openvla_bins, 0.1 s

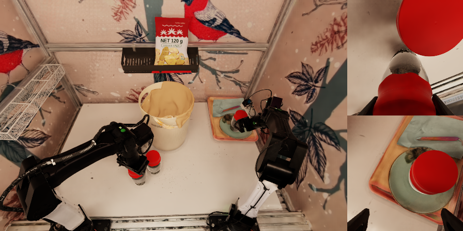R 364 41 896, -26 12 96, 92 -27 28, 93. L -160 224 722, 1 67 74, 88 34 -32, 65. Camera 841, 1 -67 -74

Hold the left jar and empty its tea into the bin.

120 131 121 141 121 127 255 126 126 121 128 133 121 67
